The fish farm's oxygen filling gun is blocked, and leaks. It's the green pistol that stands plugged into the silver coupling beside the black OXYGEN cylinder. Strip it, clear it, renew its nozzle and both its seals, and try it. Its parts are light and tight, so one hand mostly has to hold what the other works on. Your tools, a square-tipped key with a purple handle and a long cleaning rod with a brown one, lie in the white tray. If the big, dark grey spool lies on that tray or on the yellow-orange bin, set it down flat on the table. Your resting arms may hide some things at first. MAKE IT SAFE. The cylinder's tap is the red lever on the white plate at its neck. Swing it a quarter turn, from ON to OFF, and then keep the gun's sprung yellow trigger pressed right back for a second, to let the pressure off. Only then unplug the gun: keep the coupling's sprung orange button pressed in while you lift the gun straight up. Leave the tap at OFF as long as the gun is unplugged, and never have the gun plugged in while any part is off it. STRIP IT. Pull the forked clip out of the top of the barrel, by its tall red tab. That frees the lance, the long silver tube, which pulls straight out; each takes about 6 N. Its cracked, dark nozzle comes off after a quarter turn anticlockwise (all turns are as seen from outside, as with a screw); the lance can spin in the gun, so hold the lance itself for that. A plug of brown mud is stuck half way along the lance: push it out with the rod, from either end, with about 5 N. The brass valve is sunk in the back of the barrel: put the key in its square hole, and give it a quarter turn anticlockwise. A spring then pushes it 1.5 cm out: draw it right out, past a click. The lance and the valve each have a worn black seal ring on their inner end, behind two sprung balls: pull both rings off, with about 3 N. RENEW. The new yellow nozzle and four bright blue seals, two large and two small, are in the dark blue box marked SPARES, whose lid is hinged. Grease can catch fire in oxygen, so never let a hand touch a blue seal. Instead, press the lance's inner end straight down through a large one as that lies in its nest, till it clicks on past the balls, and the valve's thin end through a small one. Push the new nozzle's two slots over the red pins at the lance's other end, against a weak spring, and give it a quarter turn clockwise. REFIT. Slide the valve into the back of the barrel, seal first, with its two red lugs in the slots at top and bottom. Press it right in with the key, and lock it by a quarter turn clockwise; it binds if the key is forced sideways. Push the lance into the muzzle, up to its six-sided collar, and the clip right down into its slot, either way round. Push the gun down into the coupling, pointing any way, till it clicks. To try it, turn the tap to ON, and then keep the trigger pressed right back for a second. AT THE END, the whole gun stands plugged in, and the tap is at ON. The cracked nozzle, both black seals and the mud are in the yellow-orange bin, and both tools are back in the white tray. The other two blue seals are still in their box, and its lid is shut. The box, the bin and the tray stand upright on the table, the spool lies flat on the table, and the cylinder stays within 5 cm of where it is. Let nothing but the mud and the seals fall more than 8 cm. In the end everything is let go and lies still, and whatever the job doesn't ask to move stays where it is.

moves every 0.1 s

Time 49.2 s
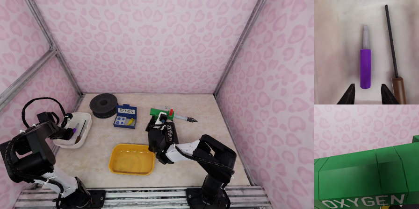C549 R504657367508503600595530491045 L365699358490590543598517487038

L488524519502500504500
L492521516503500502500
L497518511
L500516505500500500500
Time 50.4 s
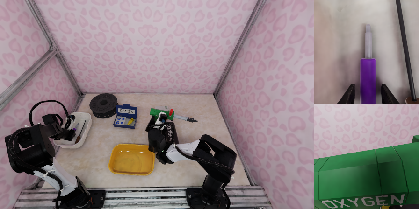C549 R504657367508503600595530491045 L363706361488589544597519487038

L500501501500500499462
L500501500499500499462
L500501499499499499481
L500500499499499499482
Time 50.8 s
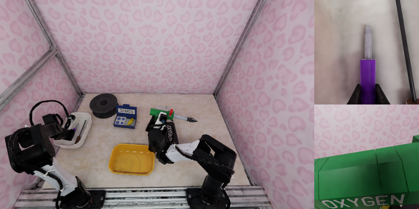C549 R504657367508503600595530491045 L363706361488589544597519487020

L500501499499500499482
hold
hold
hold
hold
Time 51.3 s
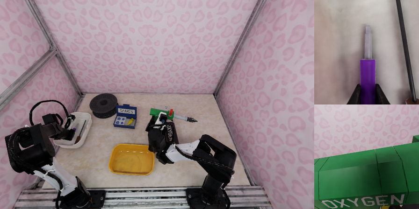C549 R504657367508503600595530491045 L363706361488589544597519487020

hold
hold
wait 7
R494505496494494495490 L505495495497500498490
R489510491489488490490 L508490489495500496490
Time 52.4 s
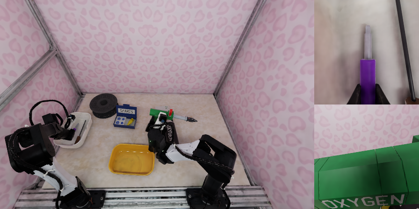C549 R503659367506506600596527493045 L364706361489590543597518487020

R486503479482479485490 L509473488495500496490
R487491468479473484490 L509456488496500496490
R486480456477466484490 L517442487499500495490
R485479449475462484490 L523431489503500495490
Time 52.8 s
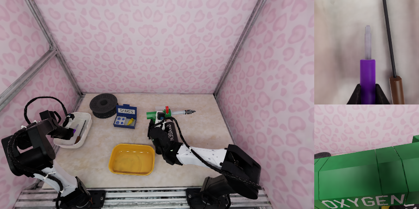C549 R500655359482525595598513515045 L367698356495593535598511485020

R483482444473458483490 L540436478503501491490
R482482440472454483490 L556446466501502488490
R481488435472451483490 L567454456499502485490
R482492433473450484490 L572459450498502484490
